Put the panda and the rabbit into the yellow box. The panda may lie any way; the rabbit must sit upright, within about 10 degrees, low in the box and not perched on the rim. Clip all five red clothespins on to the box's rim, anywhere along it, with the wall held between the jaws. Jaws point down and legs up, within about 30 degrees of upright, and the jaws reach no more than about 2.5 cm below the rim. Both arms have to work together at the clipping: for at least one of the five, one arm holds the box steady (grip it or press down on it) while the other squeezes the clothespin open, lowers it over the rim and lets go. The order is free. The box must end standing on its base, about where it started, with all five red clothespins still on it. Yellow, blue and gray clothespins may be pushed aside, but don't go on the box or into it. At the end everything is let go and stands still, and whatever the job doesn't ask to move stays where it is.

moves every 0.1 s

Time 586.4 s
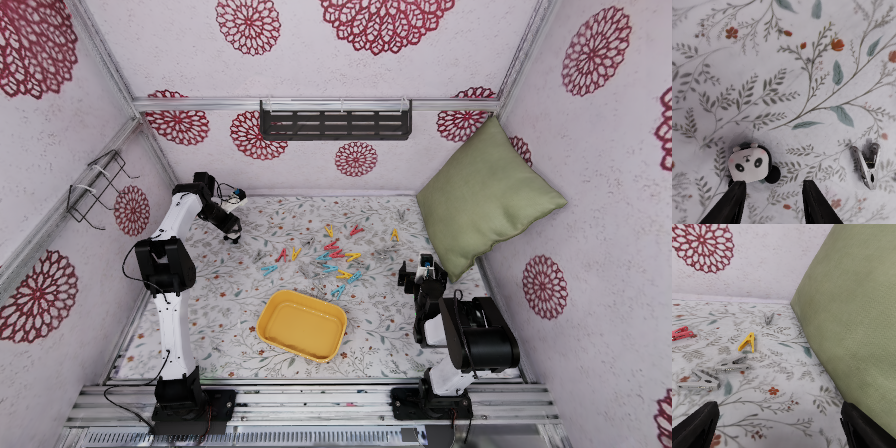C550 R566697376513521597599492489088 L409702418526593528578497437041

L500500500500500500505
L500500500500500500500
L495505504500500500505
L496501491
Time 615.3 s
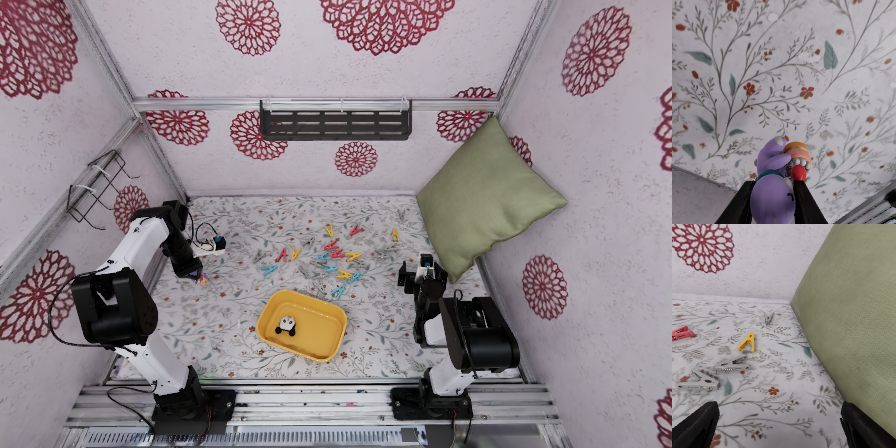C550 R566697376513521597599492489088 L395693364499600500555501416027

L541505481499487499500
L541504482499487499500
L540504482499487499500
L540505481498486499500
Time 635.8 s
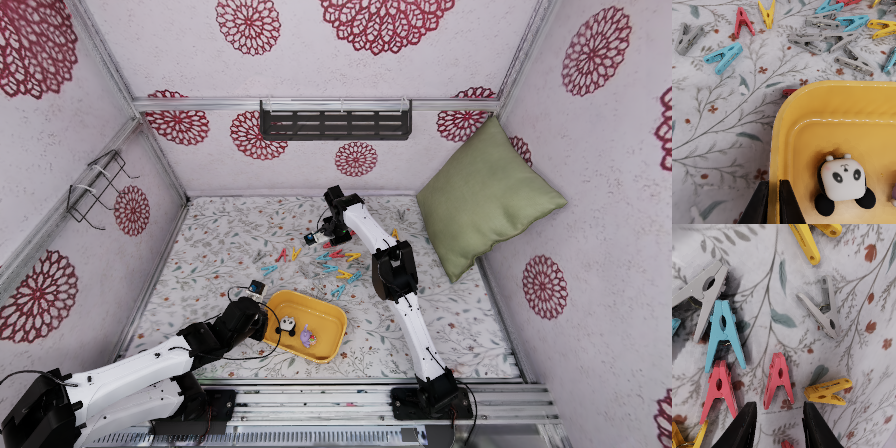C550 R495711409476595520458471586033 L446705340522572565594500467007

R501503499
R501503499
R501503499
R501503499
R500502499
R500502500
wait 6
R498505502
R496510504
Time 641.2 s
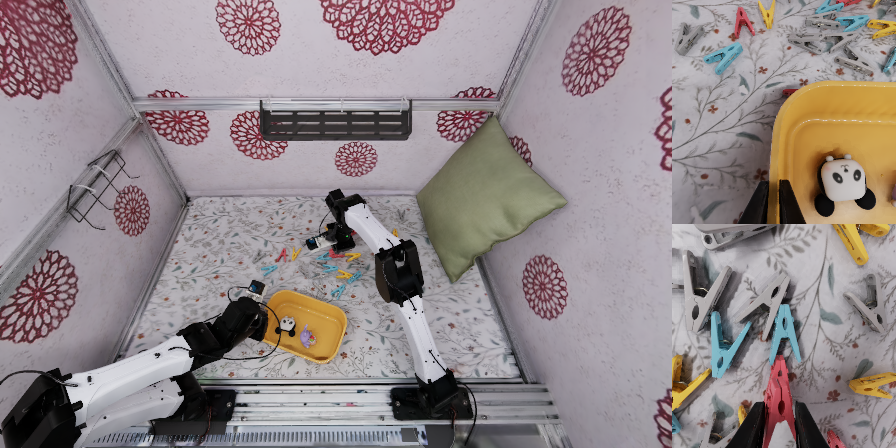C550 R499709398481598509465485592021 L446705340522572565594500467007

R518482472501511501500
R518488473500511500500
R518488474500511500500
R519487474500511500500
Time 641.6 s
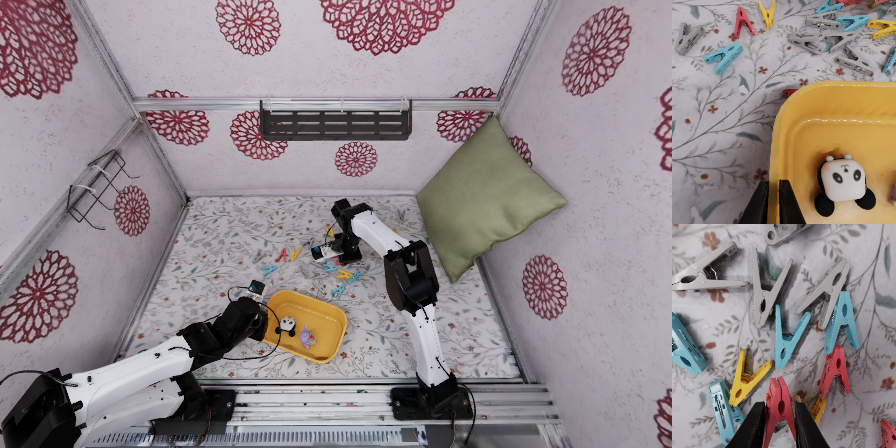C550 R506709384484599504475492597021 L446705340522572565594500467007

R520487472500512500500
R520487471500512500500
R520489471500512500500
R520491471500511500500
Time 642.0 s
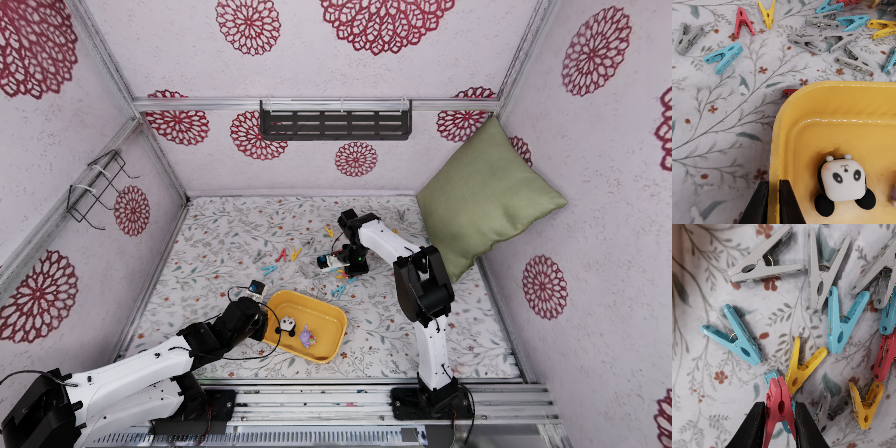C550 R512710372486599500485498599021 L446705340522572565594500467007

R521497471499511499500
R520499474499511499500
R515498483501509500500
R512502490502507501500
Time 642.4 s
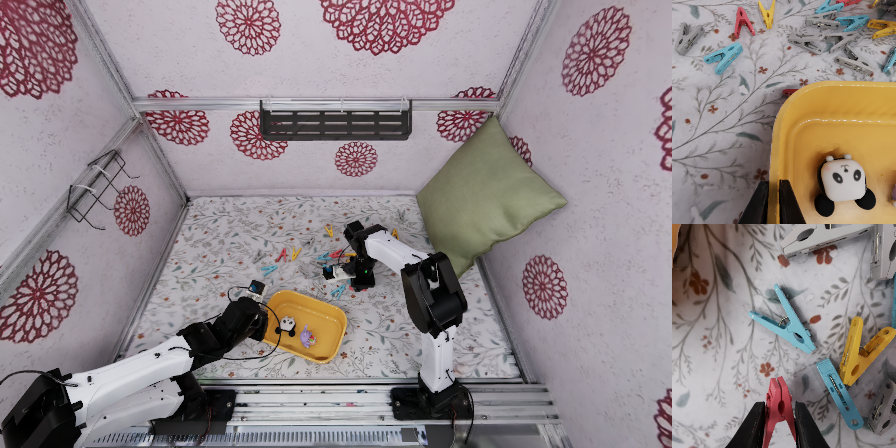C550 R517712362488599496494504600021 L446705340522572565594500467007

R509504495503505501500
R508506496503504501500
R506504498503504501500
R505501500504503501500
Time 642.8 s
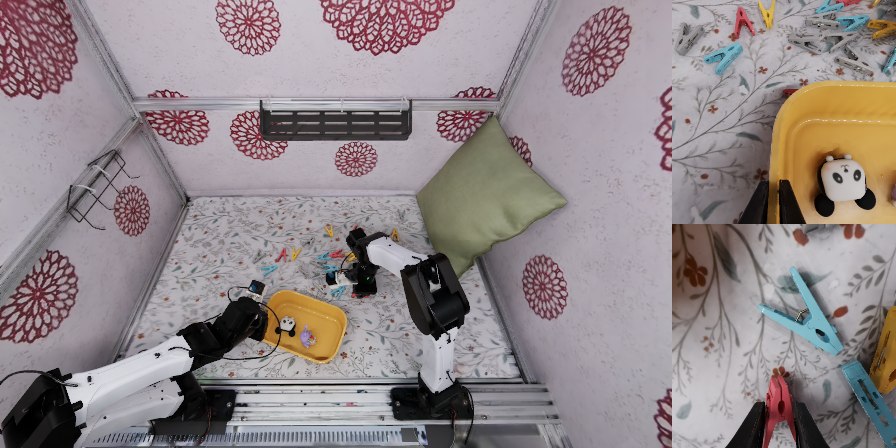C550 R518717360489599494497505600021 L446705340522572565594500467007

R504497502504503502500
R504497503504502502500
R504499503504501501500
R504501502503501501500
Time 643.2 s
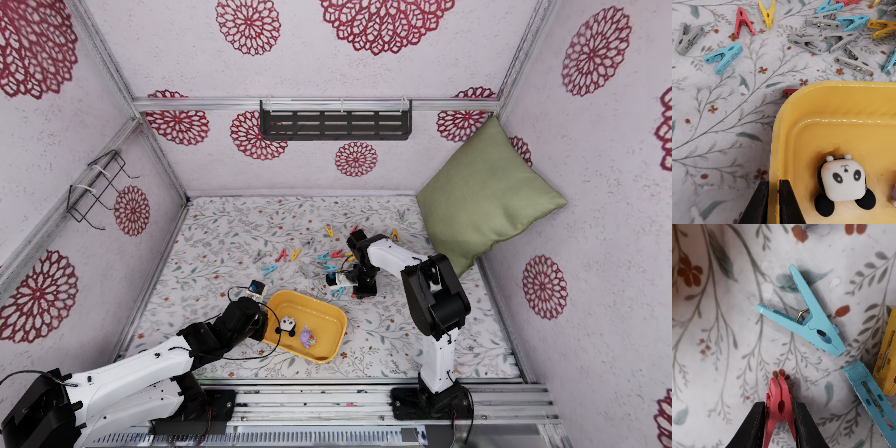C550 R519718359488599496498504600021 L446705340522572565594500467007

R504502502
R504504501
R504504501
R504504501
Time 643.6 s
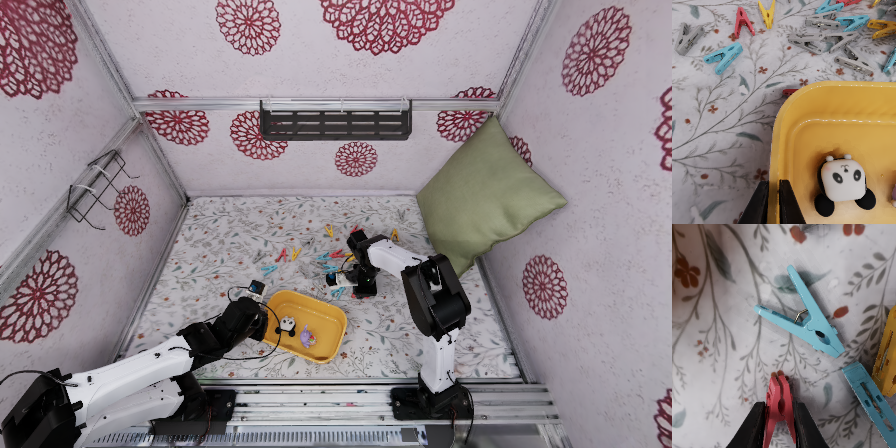C550 R518718360488599496498503600020 L446705340522572565594500467007

R505503501
R505503501
R505503501
R505503501
R505503501
R505503501
R505503501
R505503501
R505503501502501500524
R505503501502501500525
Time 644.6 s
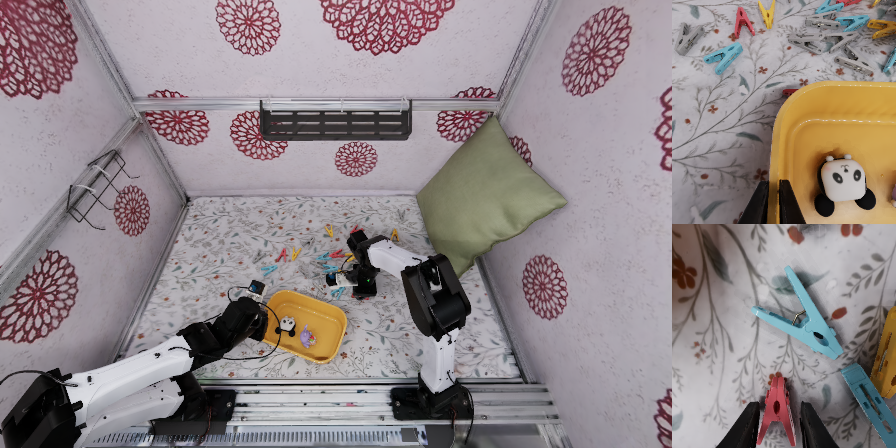C550 R518719360488599497498503600036 L446705340522572565594500467007

R505502501501501500515
R504498502
R502497502
R500497500
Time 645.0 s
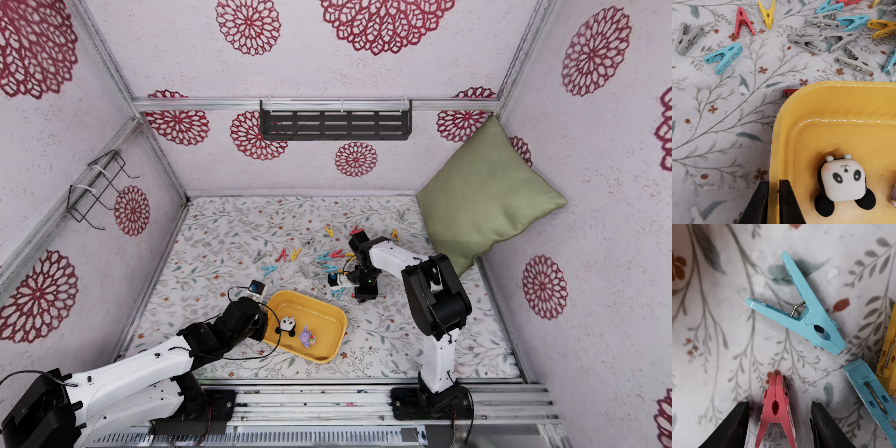C550 R520720360488599497500503600044 L446705340522572565594500467007

R499497500501500507500
R498496500501500514500
R499495499501500520500
R499495500501498523500
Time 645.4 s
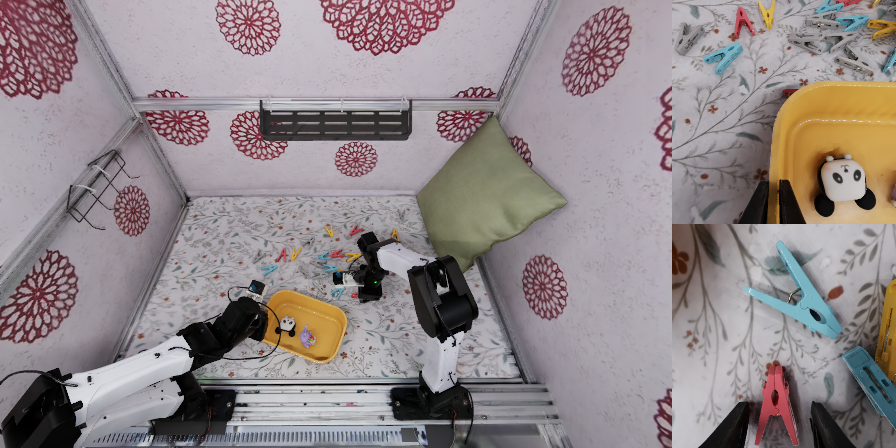C550 R521720360477597498503503600044 L446705340522572565594500467007

R497494500501497525500
R496494500501496525500
R497494500502496526500
R498495499502496526500
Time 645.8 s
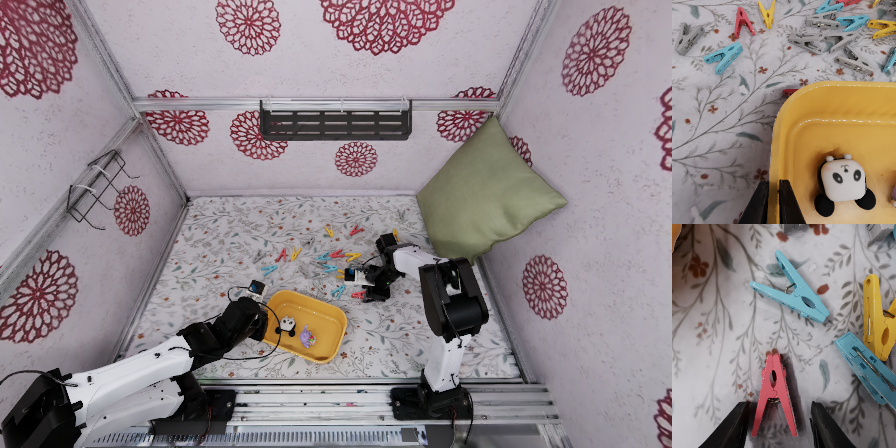C550 R523720360455589498503503600044 L446705340522572565594500467007

R498496499502496526500
R498498498502496525500
R494498498502495519500
R491499497501495513500
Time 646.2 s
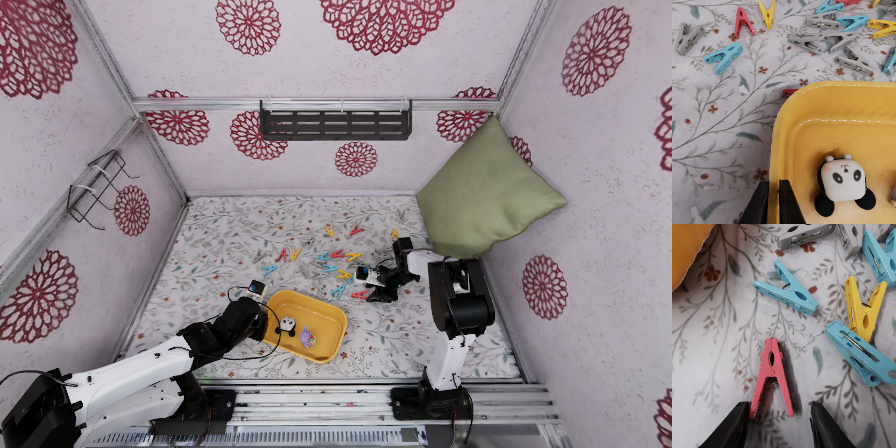C550 R525719361439579501503502600044 L446705340522572565594500467007

R490499497500495509500
R492500496499497506500
R493501496499497505500
R494502496498497504500
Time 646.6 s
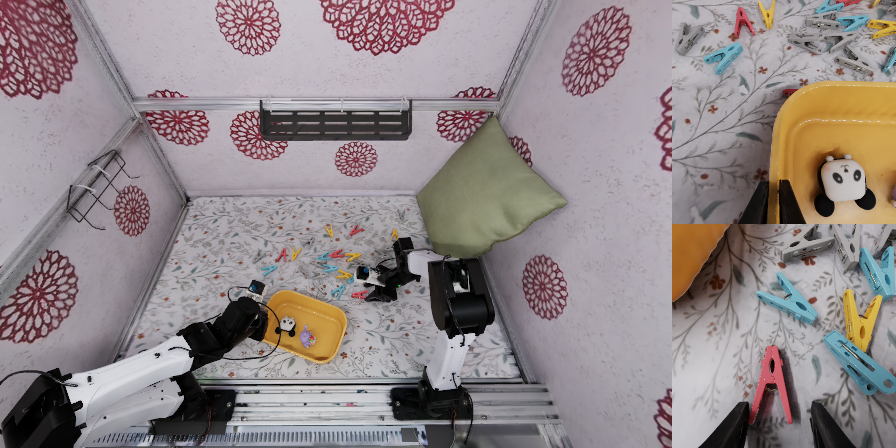C550 R524719361436577500501500600044 L446705340522572565594500467007

R495502496498498503500
R497502497
R498499499
hold
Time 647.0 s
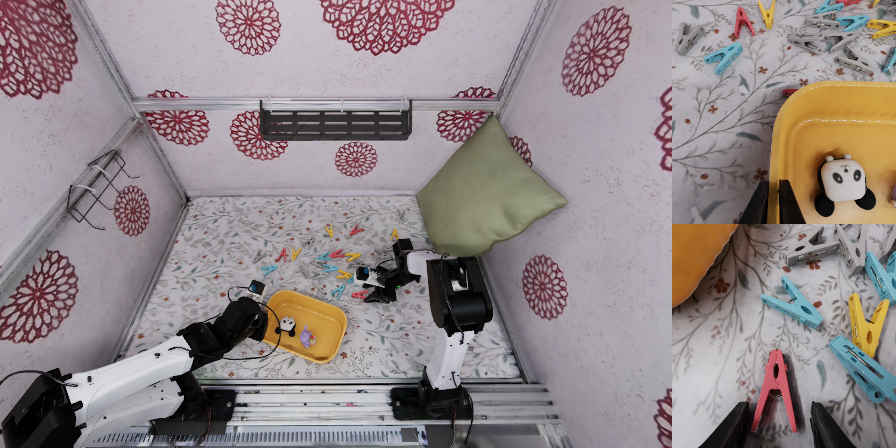C550 R523719360434575499500502600044 L446705340522572565594500467007

hold
hold
R500500499500500500466
R500500500500500500466
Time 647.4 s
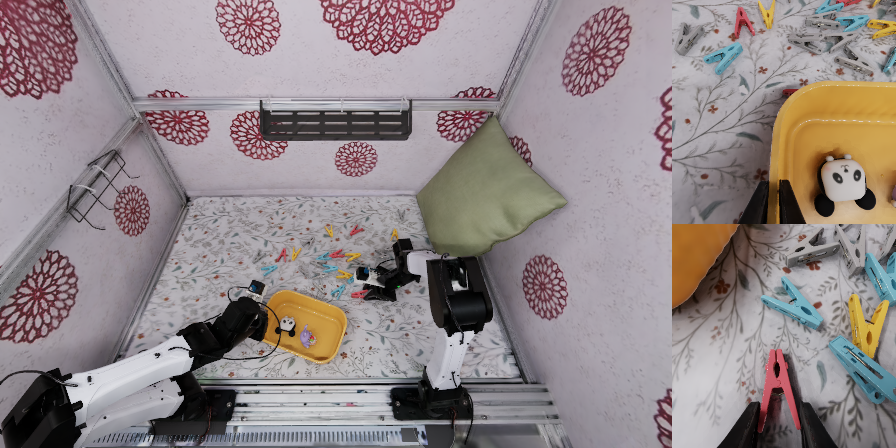C550 R523719360434575499500502600021 L446705340522572565594500467007

R500500500500500500483
hold
hold
hold
R500500500500500500506
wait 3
R500491500
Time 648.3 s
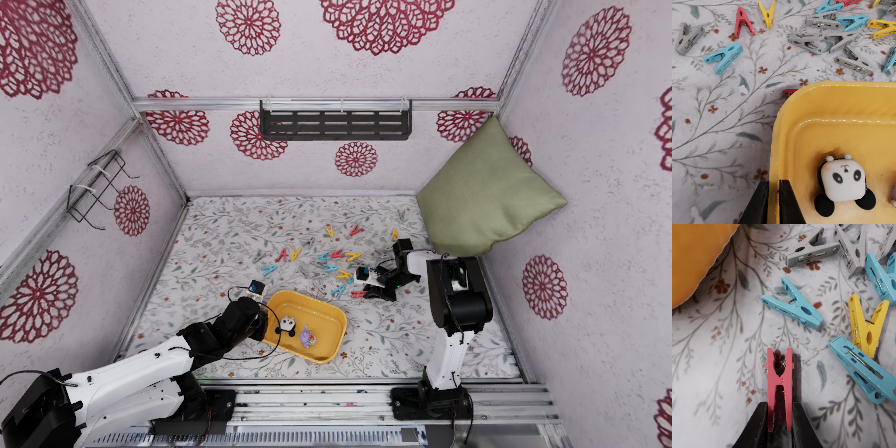C550 R523719360434575498500502600015 L446705340522572565594500467007

R500482499
R498463497503497496500
R497444496507494493500
R495443493512491488500
